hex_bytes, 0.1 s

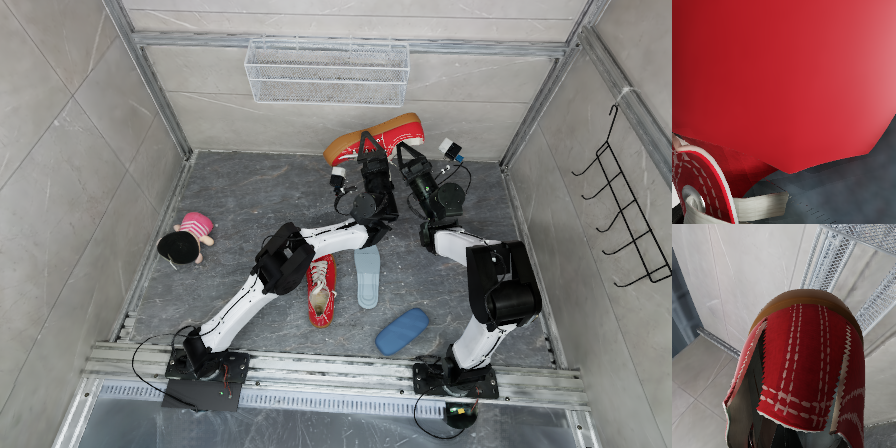R 156 600 628, -46 -38 80, 18 84 50, 0. L 79 617 655, -22 -38 90, -19 -89 -42, 86. Camera 938, 0 83 56, 100 0 0

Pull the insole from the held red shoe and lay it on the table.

8087FA8007F08067FDC117FC8027FA80080080084D
